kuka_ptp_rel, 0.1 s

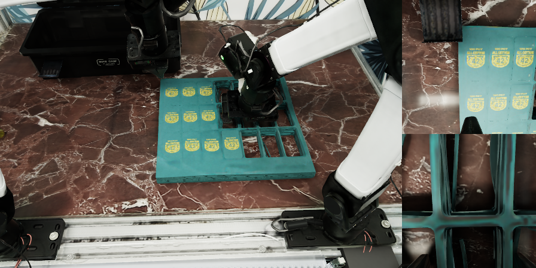R joints 31 93 44 -23 11 29, 281 -168 16, 33 0 -94, 1 -100 1, 74. L joints -45 111 97 -63 -9 -45, 316 28 135, 25 -5 -97, 2 -100 6, 0. Camera -201 -38 563, 62 -3 -78, -4 -100 1

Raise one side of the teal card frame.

R: PTP_REL {A1 0.03, A2 -0.04, A3 -0.06, A4 0.08, A5 0.08, A6 0.07}
R: GRIP(70.6)
